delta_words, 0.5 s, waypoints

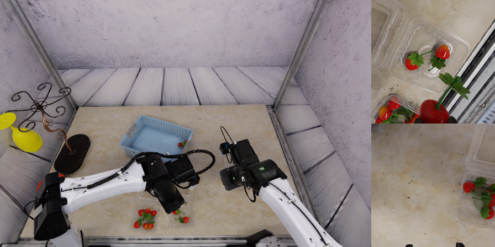R 151 706 358, -16 89 43, 93 -1 36, 31. L -45 736 265, 17 98 -4, 53 -13 -84, 17. Camera 874, -1 75 66, 100 1 0

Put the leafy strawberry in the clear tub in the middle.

R right 0 open 1 L left 5 down 25 near 11 tipnear 2 tipleft 2 close 6
